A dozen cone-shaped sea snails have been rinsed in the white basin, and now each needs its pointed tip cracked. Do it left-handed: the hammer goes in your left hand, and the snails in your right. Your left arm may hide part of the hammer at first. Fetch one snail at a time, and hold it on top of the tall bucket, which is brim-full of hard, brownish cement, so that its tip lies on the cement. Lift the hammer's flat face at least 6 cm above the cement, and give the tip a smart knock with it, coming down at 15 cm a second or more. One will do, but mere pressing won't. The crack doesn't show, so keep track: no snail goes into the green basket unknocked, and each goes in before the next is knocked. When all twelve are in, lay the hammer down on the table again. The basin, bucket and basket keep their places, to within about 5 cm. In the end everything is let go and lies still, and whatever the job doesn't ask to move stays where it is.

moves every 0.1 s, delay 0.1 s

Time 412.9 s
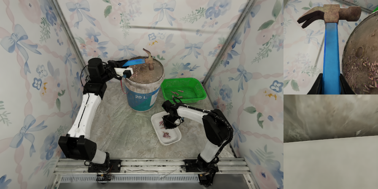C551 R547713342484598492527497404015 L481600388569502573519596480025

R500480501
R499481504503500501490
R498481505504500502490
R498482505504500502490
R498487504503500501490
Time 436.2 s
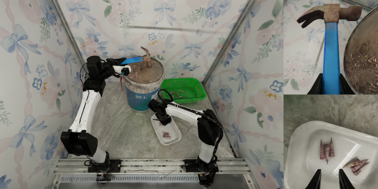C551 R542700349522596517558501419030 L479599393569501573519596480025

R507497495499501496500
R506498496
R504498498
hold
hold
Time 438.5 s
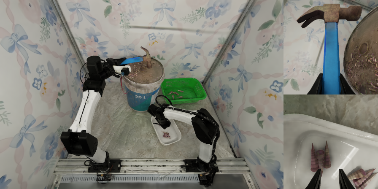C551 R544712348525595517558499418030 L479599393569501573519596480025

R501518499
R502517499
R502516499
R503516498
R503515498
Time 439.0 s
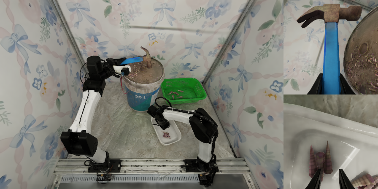C551 R544715348525595517558500418030 L479599393569501573519596480025

R503513498
R503512498
R503511498
R503511497
R503511497
R503511497
R504511497
R504511496
R504511496
R504511496
R504511497
R504511496
R504511496
R504511496498499499471
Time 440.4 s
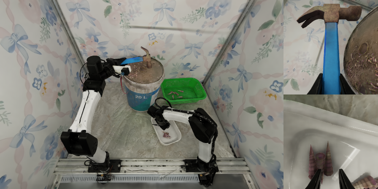C551 R544716348525595518558500419030 L479599393569501573519596480025

R504511496498499499471
R507510492496499498488
R507509492496499498489
R507509492496499498489
R507509492496499498489
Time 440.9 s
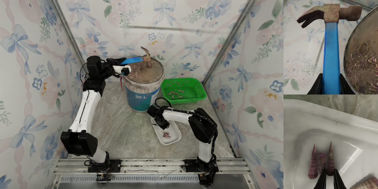C551 R543716350523595520559503419012 L479599393569501573519596480025

R507499492496499498490
R507488492496500498490
R507477492496500498490
R507466492496500498490
R503468494
R500472497
R501480496
R500484497
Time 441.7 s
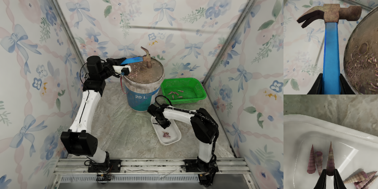C551 R545712348527595517559498419012 L479599393569501573519596480025

R499485498
R498485499
R498486499
R498490500
R499496499
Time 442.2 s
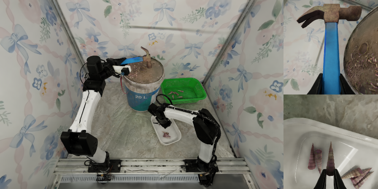C551 R545708348526595517559499419012 L479599393569501573519596480025

hold
hold
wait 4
R498497501
R496492502
R487481496500497500490
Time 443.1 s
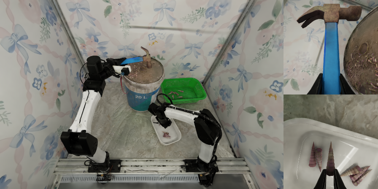C551 R544706348525595517559499419012 L479599393569501573519596480025

R480472488500494499490
R482487476499493499490
R489504467499493498490
R504522476498499498490
R512530491499504499490
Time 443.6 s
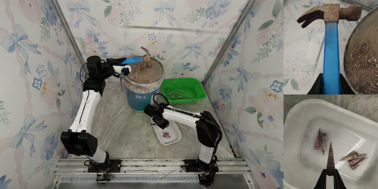C551 R539703340524595518567497425012 L479599393569501573519596480025

R511533507501508501490
R509534515503510502490
R505529513502508501490
R502525507501505500490
R500517502501503500519
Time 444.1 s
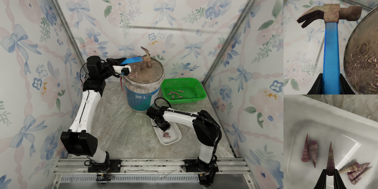C551 R542712344525595517561498420012 L479599393569501573519596480025

R500512500501503500519
R502511499500503499516
R502510498
R503510498
R503510498
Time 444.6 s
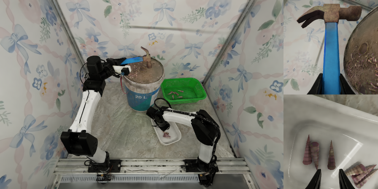C551 R542713344524596518560500420030 L479599393569501573519596480025

R502496498
R501481499
R500454500
R499431501
R499437501
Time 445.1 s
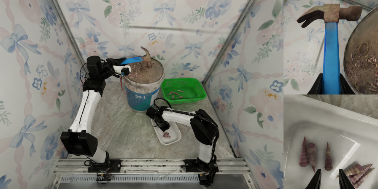C551 R541708345526595516558498419030 L479599393569501573519596480025

R504454497
R509478492
R508489493498499497500
R505490496
R503490498
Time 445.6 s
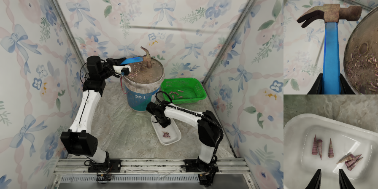C551 R542699344525595516558498419030 L479599393569501573519596480025

R502490498
R501490499
R500491500
R498492501
R498495502
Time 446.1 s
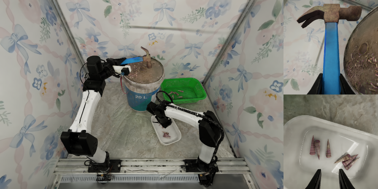C551 R543697343526595516558498419030 L479599393569501573519596480025

R499498501
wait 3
R500506501
R500511502
R500526503500498500500
R501538502
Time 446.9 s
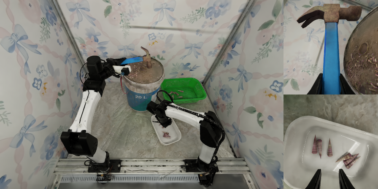C551 R542697344525595517558499419030 L479599393569501573519596480025

R501536502500497500500
R498535504
R497534505
R498536504
R500532503
